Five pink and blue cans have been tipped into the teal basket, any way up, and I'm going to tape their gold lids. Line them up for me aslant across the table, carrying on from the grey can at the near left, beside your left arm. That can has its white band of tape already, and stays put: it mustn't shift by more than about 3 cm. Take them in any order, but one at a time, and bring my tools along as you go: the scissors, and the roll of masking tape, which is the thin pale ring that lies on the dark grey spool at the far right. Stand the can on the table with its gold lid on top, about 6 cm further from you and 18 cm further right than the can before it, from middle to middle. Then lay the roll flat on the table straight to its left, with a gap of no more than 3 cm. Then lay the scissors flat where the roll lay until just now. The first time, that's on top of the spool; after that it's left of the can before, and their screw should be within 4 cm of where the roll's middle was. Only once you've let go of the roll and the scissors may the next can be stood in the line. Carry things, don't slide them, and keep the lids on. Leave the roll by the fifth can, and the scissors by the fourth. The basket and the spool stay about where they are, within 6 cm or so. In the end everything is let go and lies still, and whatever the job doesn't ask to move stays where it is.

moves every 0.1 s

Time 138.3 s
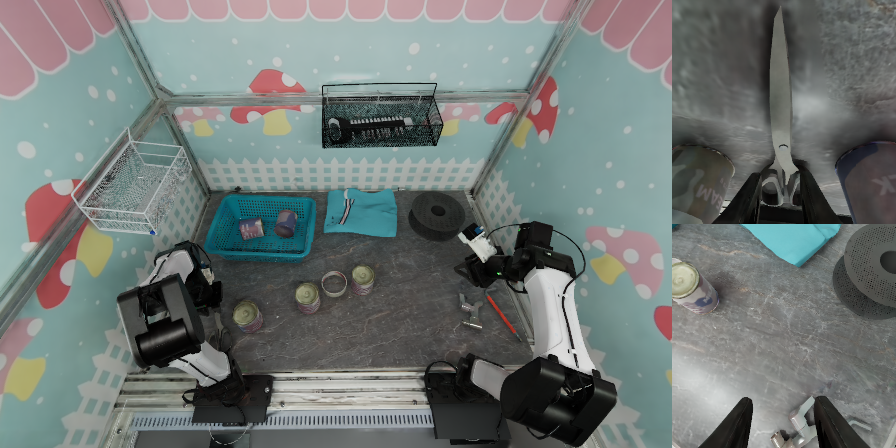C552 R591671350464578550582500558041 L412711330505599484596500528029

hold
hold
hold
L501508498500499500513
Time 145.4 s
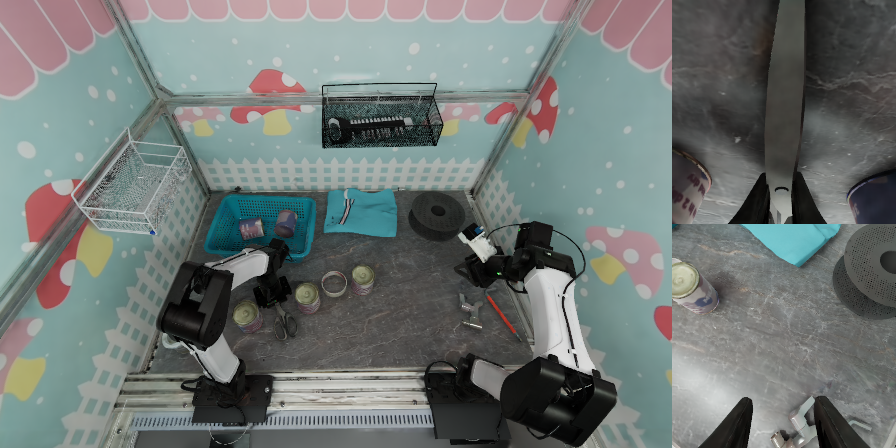C552 R591671350464578550582500558041 L459719338506599486590501544016

L505500494
L505499493
L505499493498500498490
L504499493
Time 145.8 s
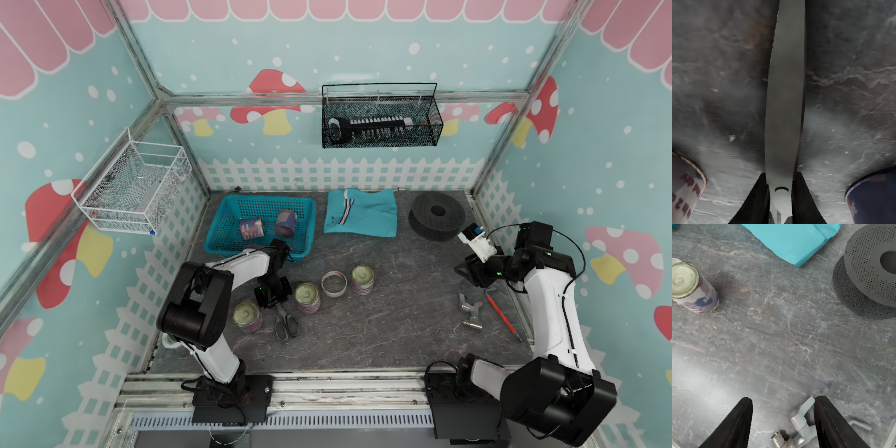C552 R591671350464578550582500558041 L459720338507599486590500544016

L502499495
L501498498
L500498499
L499498499
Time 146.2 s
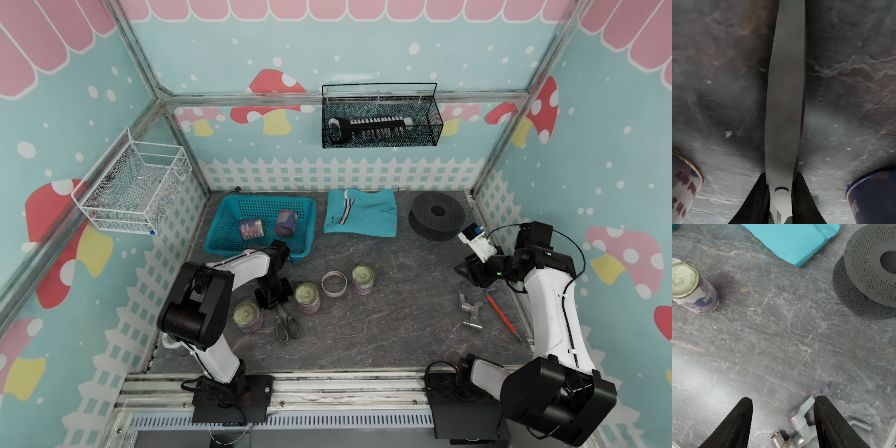C552 R591671350464578550582500558041 L460720337508598485590500545016

L499498499
hold
hold
hold
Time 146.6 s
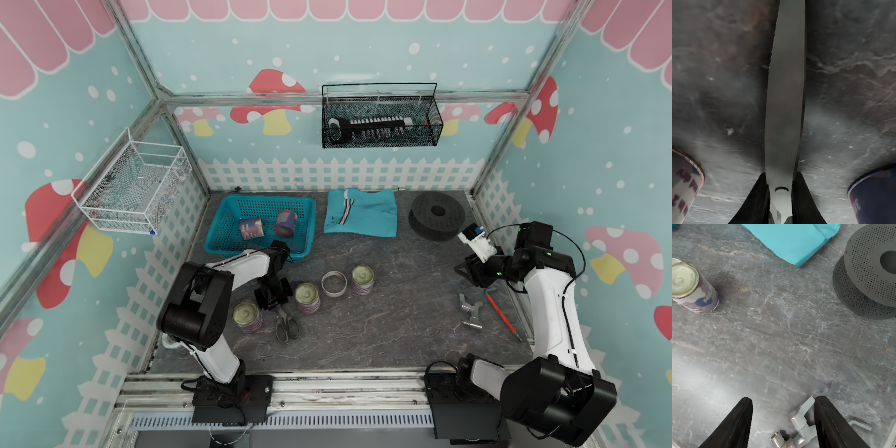C552 R591671350464578550582500558041 L460719336508598484590500545016

hold
hold
hold
hold
L500500500500501500523
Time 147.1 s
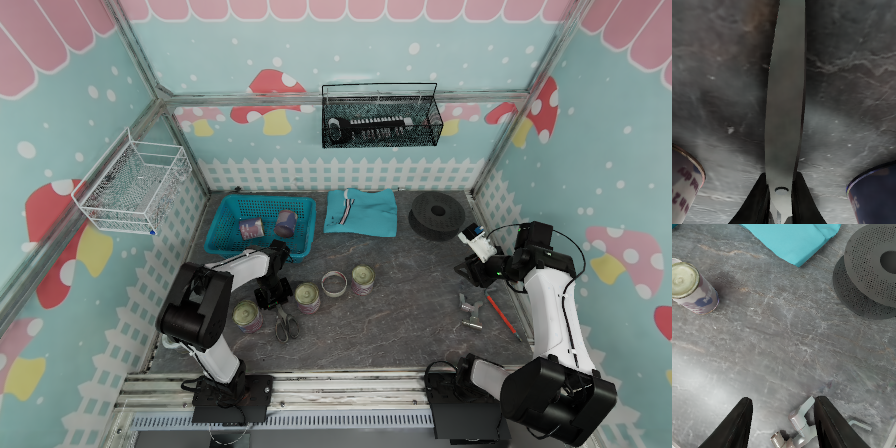C552 R591671350464578550582500558041 L460719336508598485590500545018

L500500500500501500523
L500500501500501500519
hold
hold
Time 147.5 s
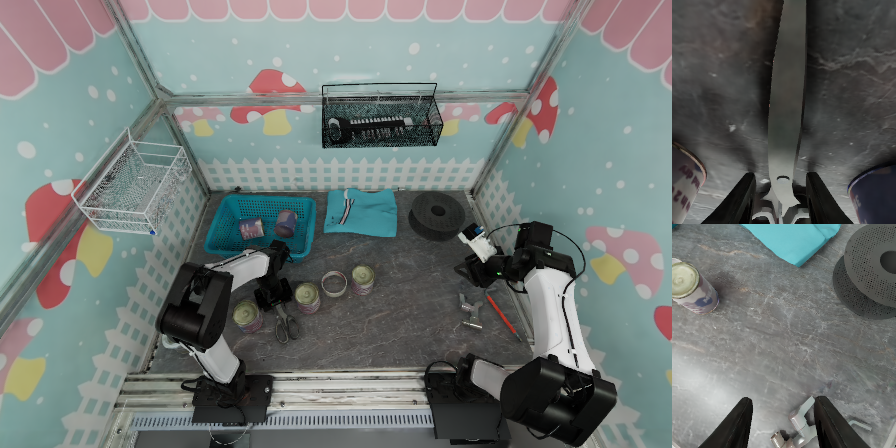C552 R591671350464578550582500558041 L460719336508598484590500544038

hold
hold
hold
L500490503
L499479505
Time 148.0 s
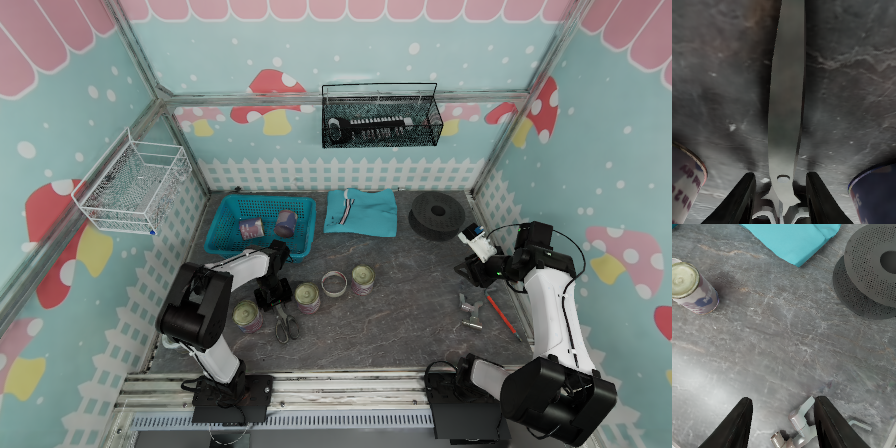C552 R591671350464578550582500558041 L460719336508598484590500544038

L497462508507503501500
L496449510513506502500
L494441516518509503500
L492439524520511505500
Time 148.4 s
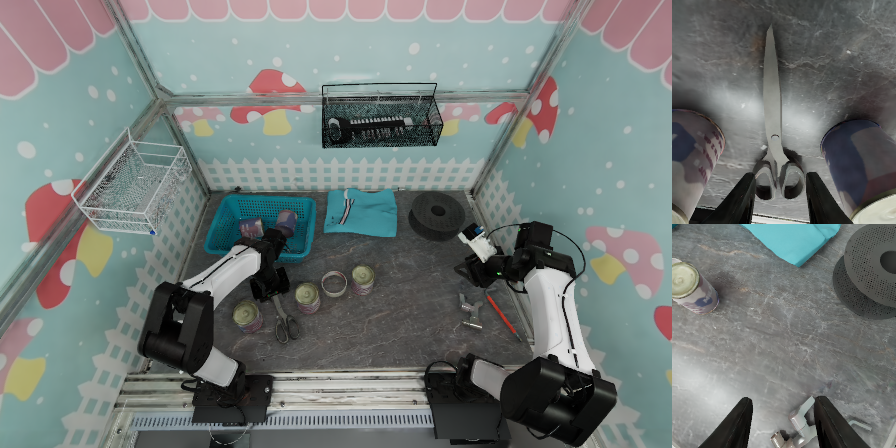C552 R591671350464578550582500558041 L460703341508600498592493539038

L492443537520513507500
L492447546520514508500
L493451554519514508500
L493455558519514508500
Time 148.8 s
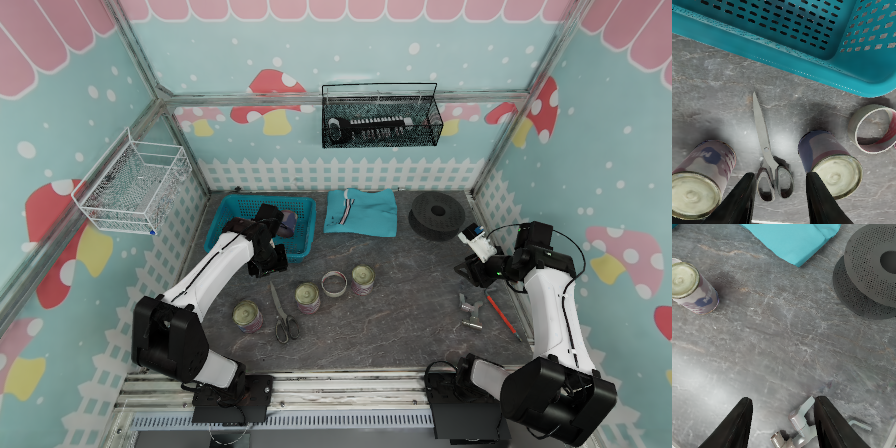C552 R591671350464578550582500558041 L460684355505598519597490524038

L492472557516512507500
L491484554514511507500
L492491554514510506500
L495493545512507504500
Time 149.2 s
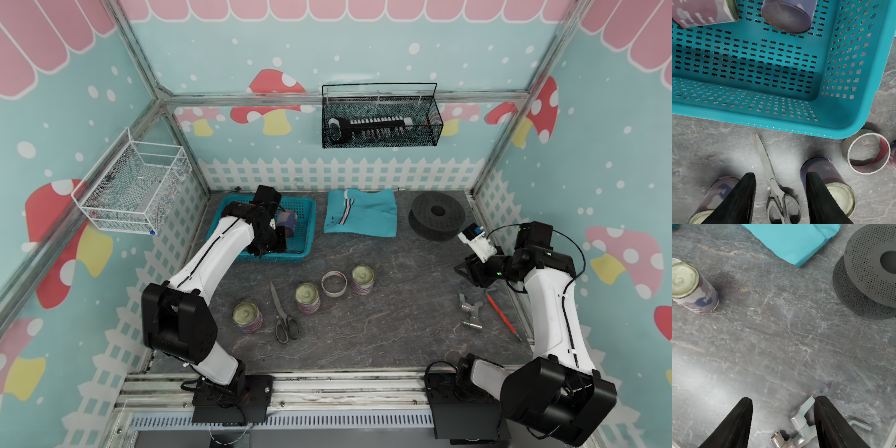C552 R591671350464578550582500558041 L458679368503596529599493512038

L496499547515507503500
L496506550517507503500
L496513557519508503500
L496514547515506503500
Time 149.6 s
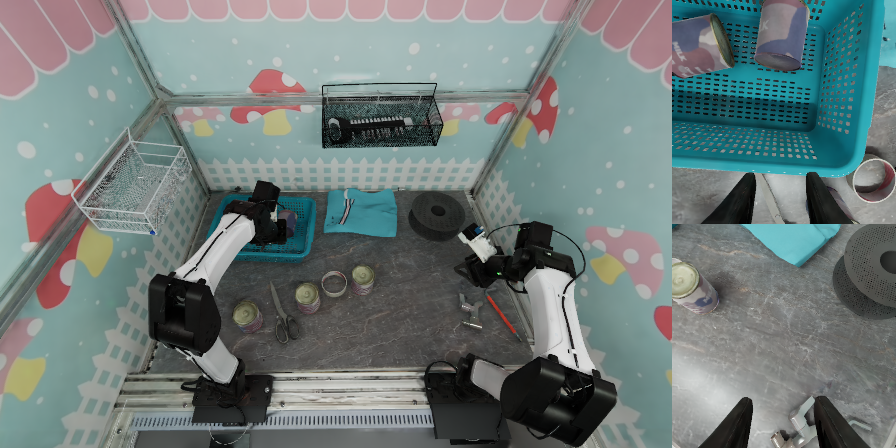C552 R591671350464578550582500558041 L458681378504592539600494503038

L496518546515506502500
L497520547517507502500
L497525549518507502500
L498521543516506501500
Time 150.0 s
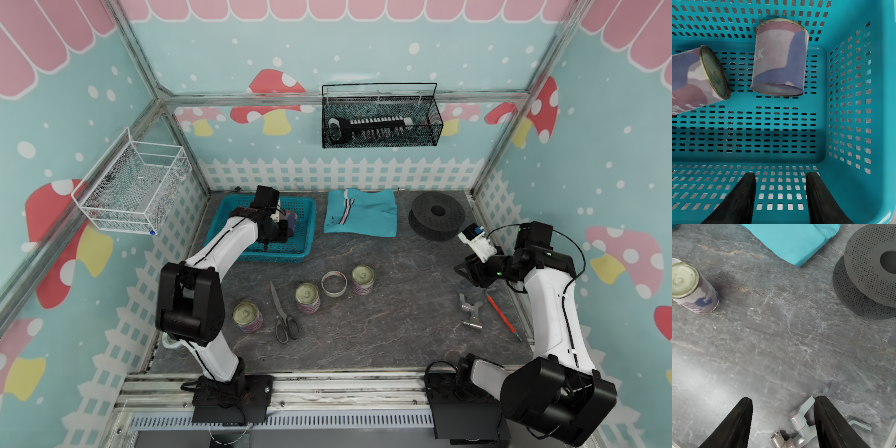C552 R591671350464578550582500558041 L457690387505588547600497496038

L499516541516505500500
L499509538516504500500
L499509536515504500500
L499510531512504500500
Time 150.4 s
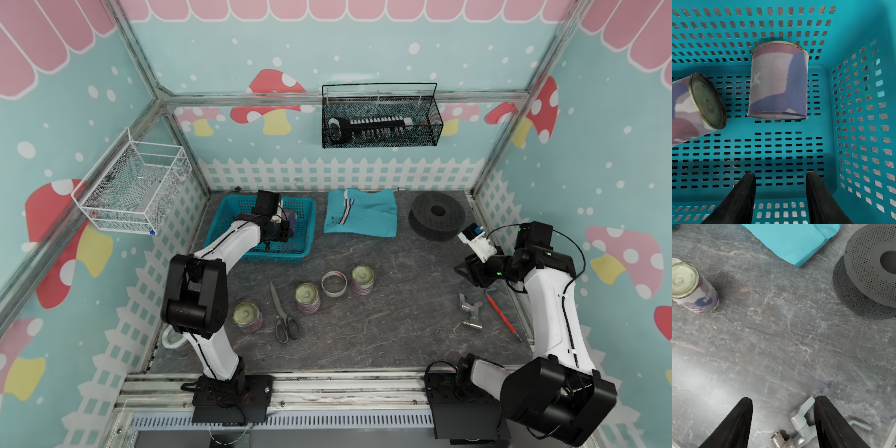C552 R591671350464578550582500558041 L456695394506584554600499491038

L499508527511503499500
L498506524510502499500
L499505522509502499500
L499505520508501499500
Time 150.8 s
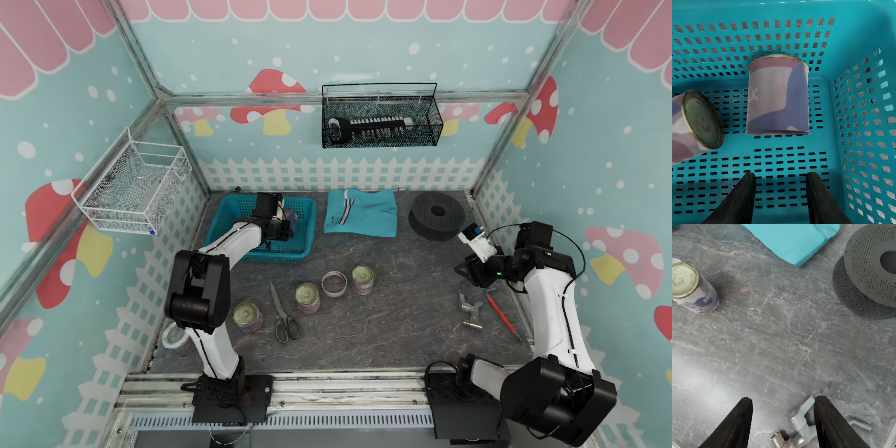C552 R591671350464578550582500558041 L456697398507581558599500488038

L498507519508501499500
L498507518507501499500
L497506516506501499500
L498503515506500499500
